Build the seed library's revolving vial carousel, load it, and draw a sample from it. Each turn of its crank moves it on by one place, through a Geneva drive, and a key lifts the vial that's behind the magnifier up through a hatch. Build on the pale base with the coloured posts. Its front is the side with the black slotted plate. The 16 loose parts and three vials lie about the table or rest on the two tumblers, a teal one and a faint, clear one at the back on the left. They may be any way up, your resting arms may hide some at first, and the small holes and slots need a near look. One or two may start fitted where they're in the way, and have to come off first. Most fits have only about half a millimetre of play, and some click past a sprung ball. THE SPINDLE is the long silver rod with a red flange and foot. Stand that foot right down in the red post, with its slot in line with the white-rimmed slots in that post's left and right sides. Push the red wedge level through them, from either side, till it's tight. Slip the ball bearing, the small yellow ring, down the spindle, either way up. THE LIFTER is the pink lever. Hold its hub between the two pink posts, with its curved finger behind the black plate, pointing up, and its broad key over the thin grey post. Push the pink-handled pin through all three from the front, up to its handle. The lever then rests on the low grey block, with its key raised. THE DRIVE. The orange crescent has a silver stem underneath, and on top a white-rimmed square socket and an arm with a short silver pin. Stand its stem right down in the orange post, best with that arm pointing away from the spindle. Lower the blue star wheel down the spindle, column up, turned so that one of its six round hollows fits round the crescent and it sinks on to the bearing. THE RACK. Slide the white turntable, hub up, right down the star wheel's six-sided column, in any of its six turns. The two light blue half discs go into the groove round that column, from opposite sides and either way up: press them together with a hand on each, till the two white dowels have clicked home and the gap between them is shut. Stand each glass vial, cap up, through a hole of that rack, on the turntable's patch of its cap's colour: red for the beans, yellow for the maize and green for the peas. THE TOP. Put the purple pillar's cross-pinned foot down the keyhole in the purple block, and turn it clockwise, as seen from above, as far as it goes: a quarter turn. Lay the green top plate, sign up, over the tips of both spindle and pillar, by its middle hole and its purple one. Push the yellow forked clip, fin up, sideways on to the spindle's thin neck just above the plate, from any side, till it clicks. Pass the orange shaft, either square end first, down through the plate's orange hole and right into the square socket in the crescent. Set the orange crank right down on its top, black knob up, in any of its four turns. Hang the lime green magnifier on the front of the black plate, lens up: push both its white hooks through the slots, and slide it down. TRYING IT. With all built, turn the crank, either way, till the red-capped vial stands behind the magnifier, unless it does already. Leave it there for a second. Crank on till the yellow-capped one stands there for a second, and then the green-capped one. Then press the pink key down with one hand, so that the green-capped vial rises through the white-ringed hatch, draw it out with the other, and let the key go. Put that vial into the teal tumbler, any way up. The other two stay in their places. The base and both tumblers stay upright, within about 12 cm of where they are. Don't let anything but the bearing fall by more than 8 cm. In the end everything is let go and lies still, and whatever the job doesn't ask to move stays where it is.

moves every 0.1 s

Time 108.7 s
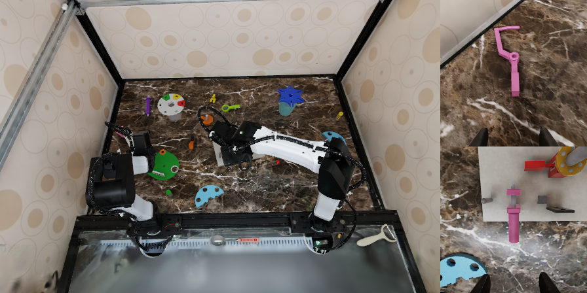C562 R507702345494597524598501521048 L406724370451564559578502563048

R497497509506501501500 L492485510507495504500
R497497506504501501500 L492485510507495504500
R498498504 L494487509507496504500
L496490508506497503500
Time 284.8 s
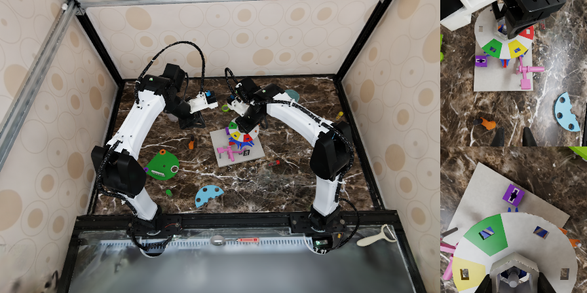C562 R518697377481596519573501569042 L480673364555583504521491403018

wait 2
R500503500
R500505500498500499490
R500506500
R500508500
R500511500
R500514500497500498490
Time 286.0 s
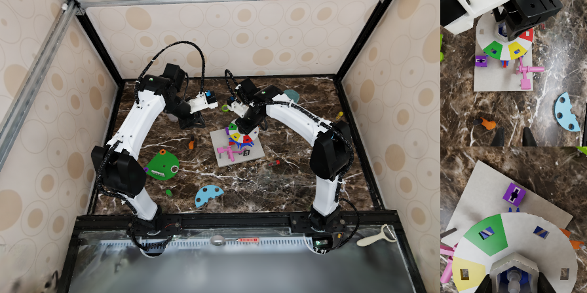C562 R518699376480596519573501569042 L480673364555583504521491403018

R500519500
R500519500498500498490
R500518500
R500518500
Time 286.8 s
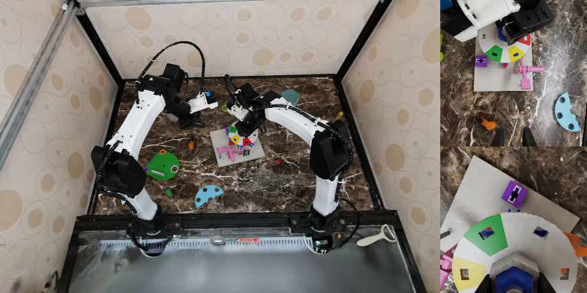C562 R518705376480596519573501569042 L480673364555583504521491403018

R500518500
R500515501
R500515500
R500515500
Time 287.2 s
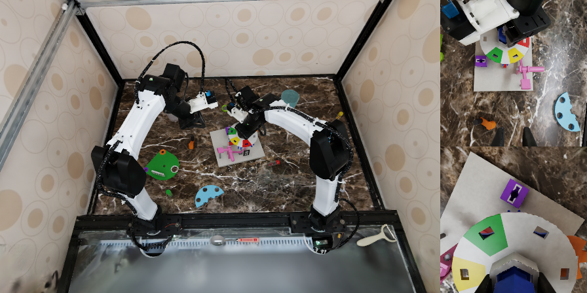C562 R518707376480596519573501569042 L480673364555583504521491403018

R500516500
R501516499
R501516499
R501514499
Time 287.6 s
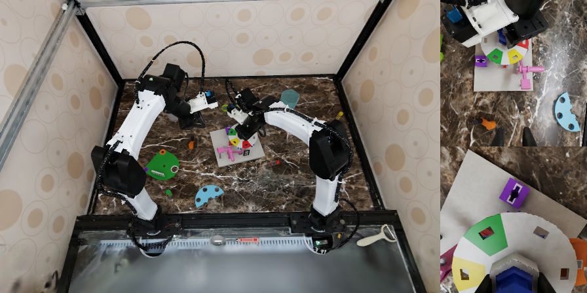C562 R518709376480596520573501569042 L480673364555583504521491403018

R501512499
R501510499
R501510499
R501510499
R501510499
R501509499
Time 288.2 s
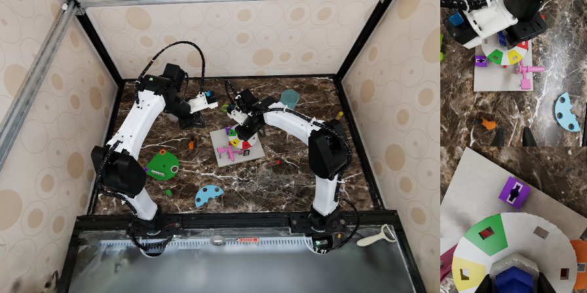C562 R518711376480596519573501569042 L480673364555583504521491403018

R501506499
R501503499
R501503499
R501503499499501499514
R501503499499501499513
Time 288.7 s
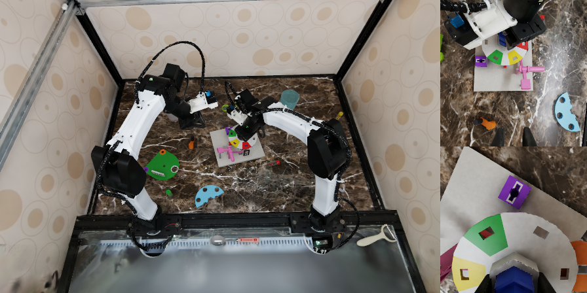C562 R518712376481596519573501569048 L480673364555583504521491403018

R501503499499501499512
hold
R501498500
R501498500
R501498500
R501498500
R501498499
R501498500
R501498500
R501498500
R501498500
R501498500
R502489499502501501500 L502508501495496499500
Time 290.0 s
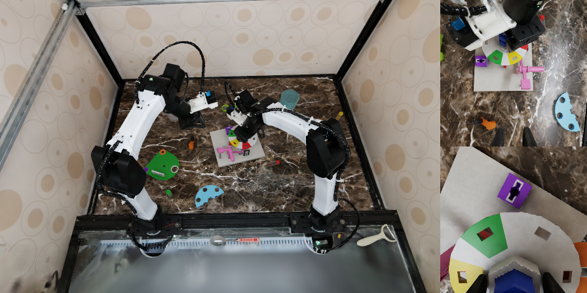C562 R518713376481597518573501569054 L480673364555583504522491403018

R503480497504500502500 L504516503490492497500
R505466495502500501500 L507524504485489496500
R508453492500500500500 L509532504481487495500
R507451494 L509529503483489495500
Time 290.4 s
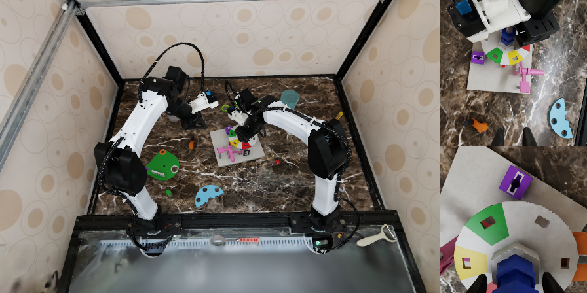C562 R520709375483597516573502569054 L482678365556583501531480407018

R506443498503500502500 L509526503484490495495
R508441496504499502500 L508521503486490494495
R509437497504498502500 L509522503485490494500
R508445496504497502500 L507521501486492495500
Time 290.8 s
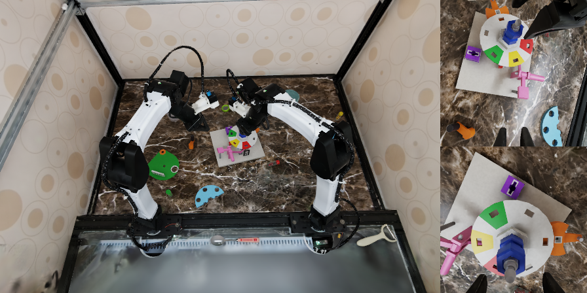C562 R521696376482597517573501569054 L484683366559581498539470413014

R511445495504497502500 L507522502486491495500
R513446494504496502500 L507523501485491494500
R514440495504496503500 L507525501484490494500
R511448495504496503500 L507521501486492495500
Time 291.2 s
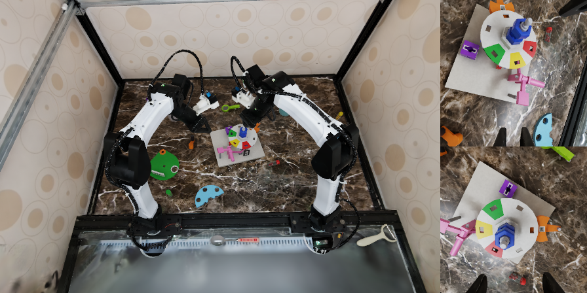C562 R523683377481596519571500570054 L485688367561579495545459420014

R520454493504494501494 L507521501486492495500
R529461491503491499494 L507521501486491494500
R538459493504490498500 L508525500484490494500
R529460494506491500500 L506522500486492495500
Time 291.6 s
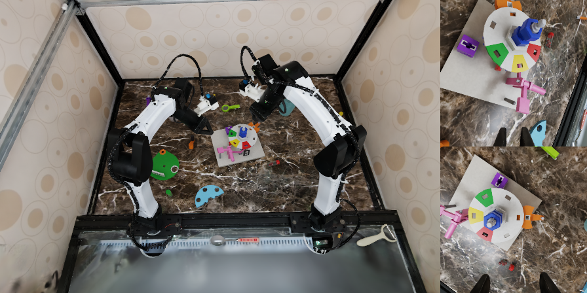C562 R532676378483597519568498573048 L487693368564576492550450429014

R531466492507489500495 L507521501486492494500
R535474492506487498495 L507521501486491494500
R541479493506486497500 L507524500484490494500
R535485494505489497500 L506521499486492495500
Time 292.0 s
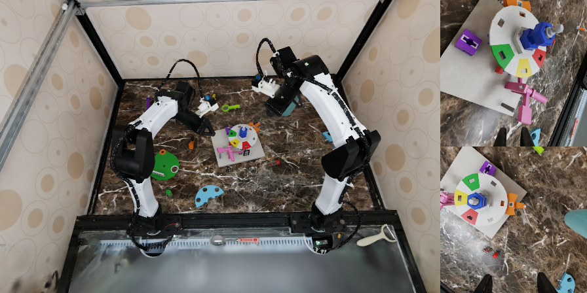C562 R544671378484596521562493578044 L489697369567573490554442439014

R534488493504488497495 L506521500485492494495
R535488493505487497495 L506521500485491494495
R540487494505486496500 L506524499483490494500
R533486494505488497500 L505522498485492495500
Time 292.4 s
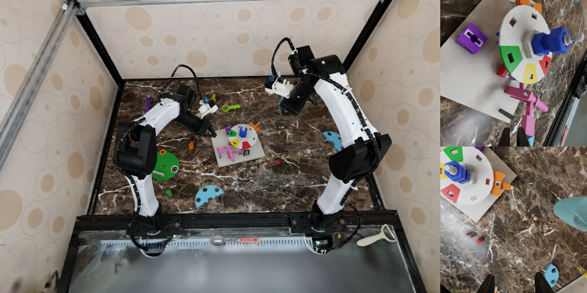C562 R555672379487597521556490583039 L490701370570571489557436448007

R532486495506487497495 L506521499486492494500
R533488493505486497495 L506521499485491494500
R538489493506486496500 L507523499484490494500
R531487494506488497500 L505521498486492495500
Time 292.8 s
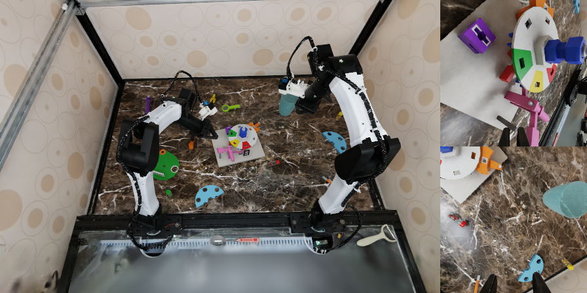C562 R569671379489597522547485587035 L492707371573567488559429462007

R530487495506487497500 L505521499486492494500
R532487497506486497500 L506521499485492494500
R537488497506485496500 L506523499483491494500
R530488496506488497500 L505521497485492494500
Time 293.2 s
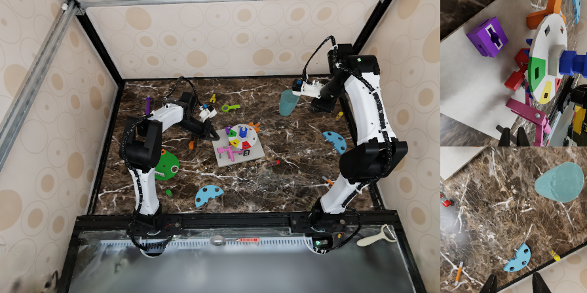C562 R582671380491597524539481590035 L494712372576563487559424474007

R528488496506487496491 L505519496486493495494
R530488496506486496491 L507517497488493495494
R535489497507485496495 L508519497488493495500
R529488498506488496500 L507518495489495495500
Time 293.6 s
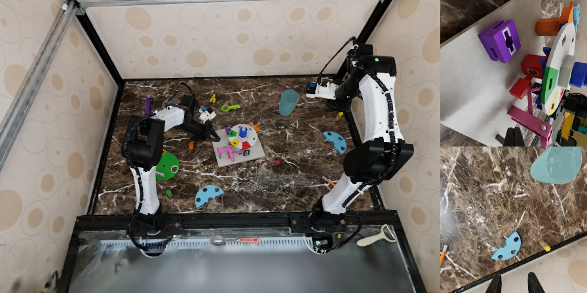C562 R595671380493597525530478593026 L495715373579561488559421485000

R527493500507486495495 L510518493491497496500
R528498503507484495495 L514517493493499496500
R534502505507483494500 L517517491494500497500
R529502504506487495500 L515516490494500497500
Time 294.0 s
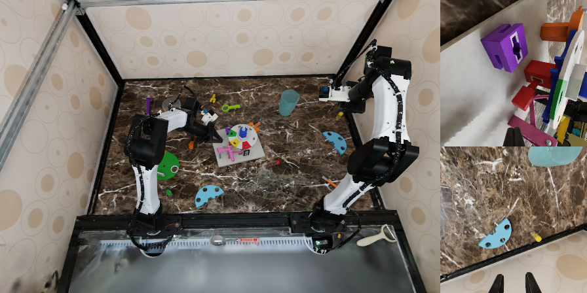C562 R606672380496596528519473594022 L498718373580559489558420488000

R523511507502488497500 L513514491495500497500
R520521509499489499500 L511512493495500497500
R522530510496490501500 L512511494495501498500
R518524508497492501500 L510511493495501498500
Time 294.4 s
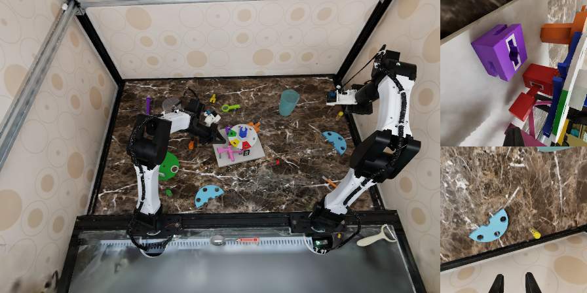C562 R615679382495597525511476596022 L501720373580559489558419489000

R513526507496493502500 L507509493495501498500
R507528508495494503500 L504507495496501498500
R507535508493495503500 L502507495496501498500
R505529506494496503500 L502507495496501498500
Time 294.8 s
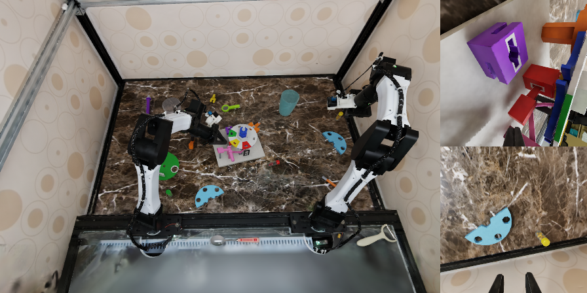C562 R618690385492598517508484598022 L502720373580559488558419490000

R505529506495497502500 L502507495497501498500
R504530506495497502500 L502505495497501498500
R504535506494497503500 L502502496
R503532503494497503500 L501501497
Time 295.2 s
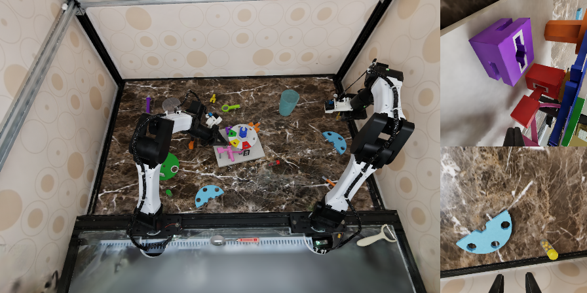C562 R620701388489599511506490599022 L503721372581557486556418491000

R503528502494498502495 L501501497
R502521501495498501495 L500502498
R501519501496498501500 L500502498
R502516501496498501500 L499502498
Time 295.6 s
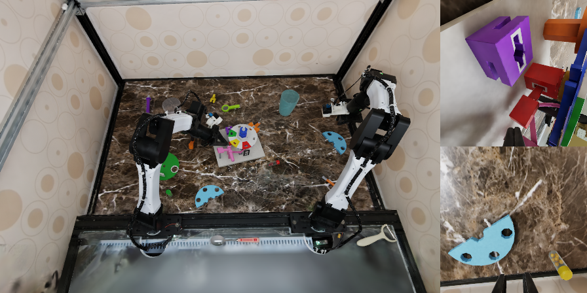C562 R621709389487599505505495600017 L503721372581557486556417491000

R502512501497498500500 L499502498
R501506500
R502502501
R502502501499499500500
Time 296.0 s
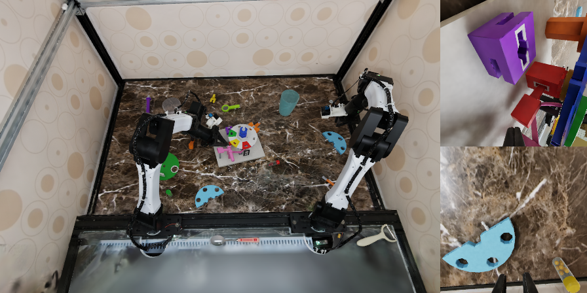C562 R621713389487599503504497600017 L503722371581557486556418492000

R502504501498499500500
R502506501497498500500
R502505500497498500500
R502501499
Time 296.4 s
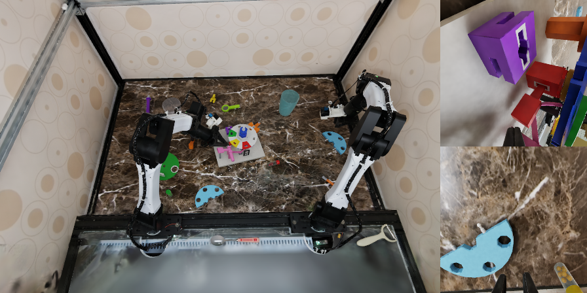C562 R622716390486599502504499600017 L503722371581557486556418492000

R501498498
R500496498
R500495498
R500495498
R500495498
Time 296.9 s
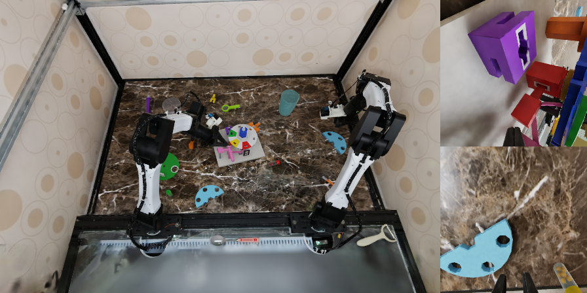C562 R622716390486599502503499600017 L503722371581557486556418492000

R500496497
R499498496
R499500496
R499500497
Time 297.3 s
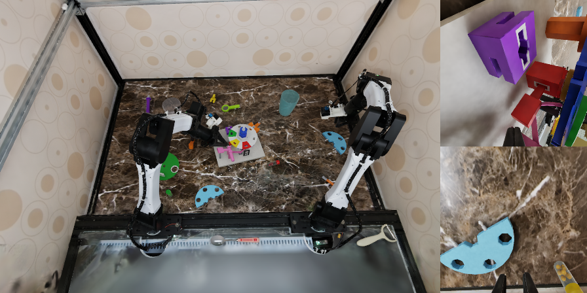C562 R622715390487599500503500600017 L503722371581557486556418492000

hold
hold
L502499501
L504499501
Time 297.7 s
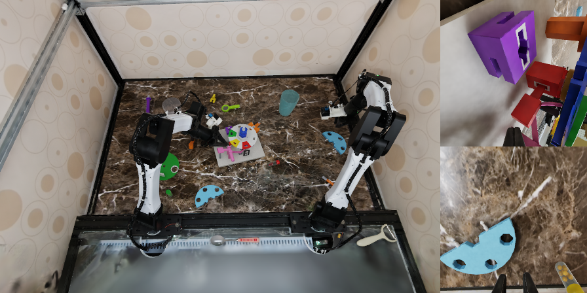C562 R622715389486599500503500600017 L503722371581557486556418492000

L506498502
L507498503
L508498504
L508497506
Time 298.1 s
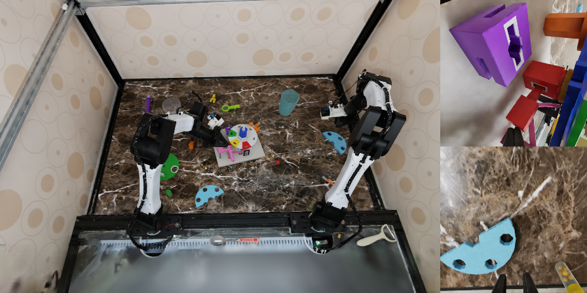C562 R622715389486599500503500600017 L505722370581556484556417492000

L508497507
L509497508
L508496509
L507495510
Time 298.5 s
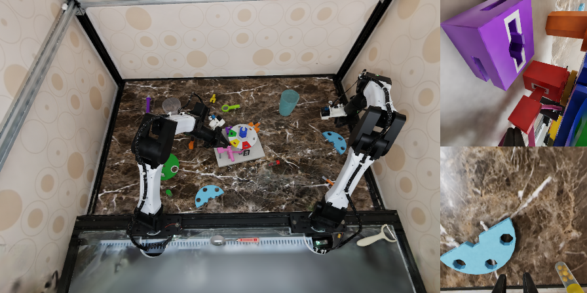C562 R622715389486599500503500600017 L506722370581557484556418494000

L505495510503499500500
L505495510503499500500
L504496510503499500500
L504496509503499500500
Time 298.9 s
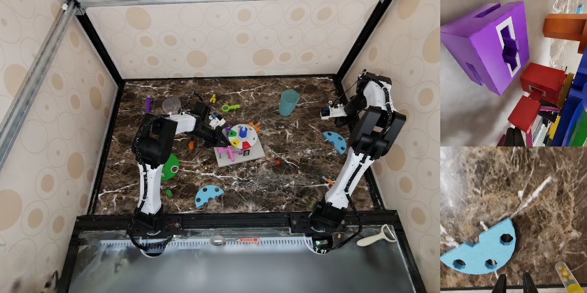C562 R622715389486599500503500600017 L506722370581557484556418494000

L503497508503499500500
L503497506
L503497506
L503497505
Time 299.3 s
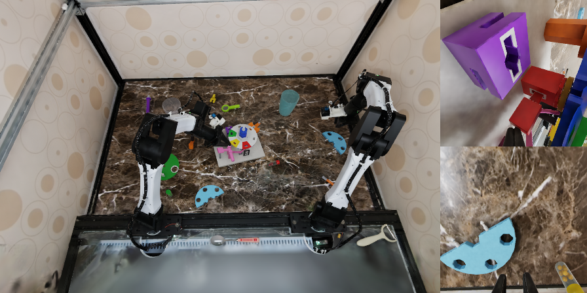C562 R622715389486599500503500600017 L506722371580558485557418494000

L500500500500500500500
L500500500
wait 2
L491497499
L483495499
L468481499501501501500
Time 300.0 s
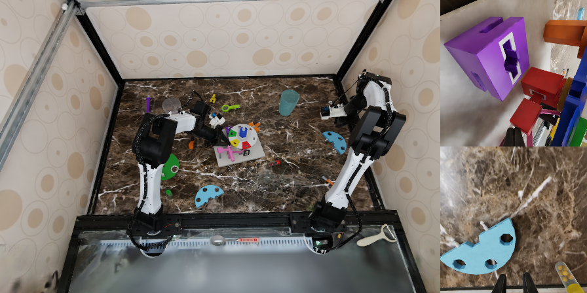C562 R622715389486599500503500600017 L505722372580558486557418492000

L455468498
L457449485503505505514
L467433470506510509506
L477432453509514512500
